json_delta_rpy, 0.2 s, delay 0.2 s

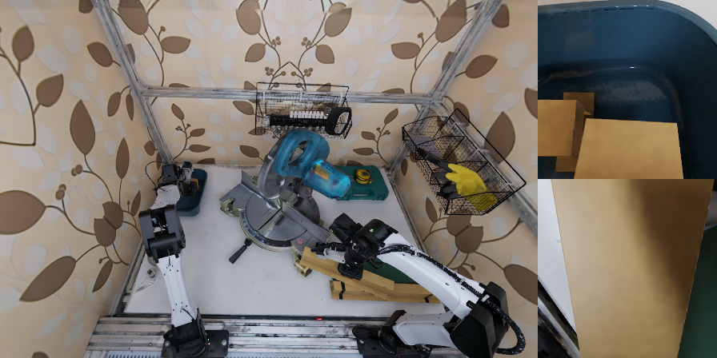R 180 -174 136, 1 0 -100, 92 -40 1, 30. L 588 427 51, 65 -10 -76, -15 -99 0, 38. Camera -92 96 909, 65 -2 -76, -1 -100 2

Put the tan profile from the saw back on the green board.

{"right": {"position": {"x": 9.3, "y": -18.5, "z": -0.6}, "rotation": {"roll": -0.1, "pitch": 0.0, "yaw": 1.9}, "grip": 0.09}, "left": {"position": {"x": 0.0, "y": 0.2, "z": 0.4}, "rotation": {"roll": 0.0, "pitch": -0.1, "yaw": 0.1}, "grip": 0.60}}
